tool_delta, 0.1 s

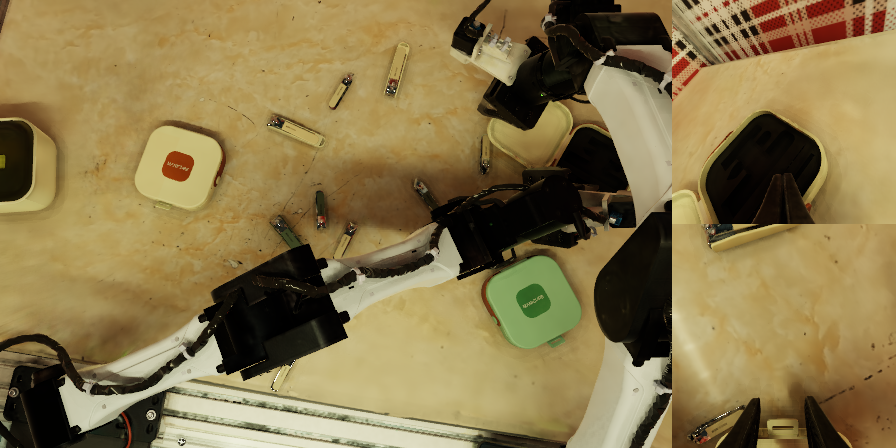R 219 725 311, -29 94 17, 53 1 85, 32. L 347 735 179, 84 41 36, 19 39 -90, 0. Camera 767, 0 98 18, 100 0 0

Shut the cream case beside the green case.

R500500500500500500486 L491504503499498500500
